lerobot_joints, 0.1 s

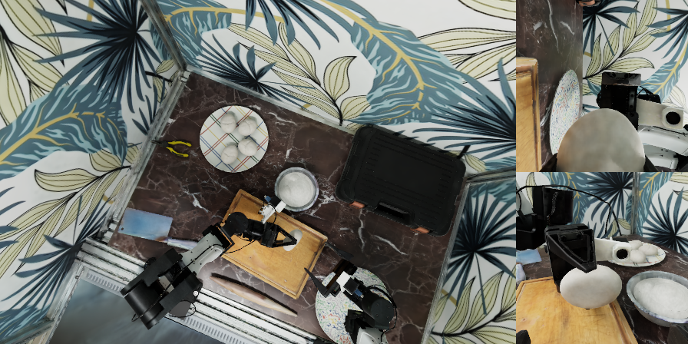R joints 15 96 20 74 -56 -3, 280 -77 150, 29 96 -2, 96 -29 0, 91. L joints -25 105 32 64 56 -84, 292 16 131, 15 -98 -9, 5 -8 100, 53. Camera 331 141 909, 14 6 -99, 42 -91 0
{"right_j1.pos": 15.5, "right_j2.pos": 96.3, "right_j3.pos": 20.2, "right_j4.pos": 73.6, "right_j5.pos": -56.5, "right_j6.pos": -2.9, "right_grip.pos": 100, "left_j1.pos": -24.7, "left_j2.pos": 105.4, "left_j3.pos": 32.2, "left_j4.pos": 64.5, "left_j5.pos": 55.6, "left_j6.pos": -84.2, "left_grip.pos": 58}

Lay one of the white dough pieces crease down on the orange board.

{"right_j1.pos": 16.4, "right_j2.pos": 98.3, "right_j3.pos": 21.4, "right_j4.pos": 75.5, "right_j5.pos": -58.1, "right_j6.pos": -2.0, "right_grip.pos": 100, "left_j1.pos": -26.2, "left_j2.pos": 105.5, "left_j3.pos": 31.7, "left_j4.pos": 72.6, "left_j5.pos": 51.7, "left_j6.pos": -87.7, "left_grip.pos": 46}
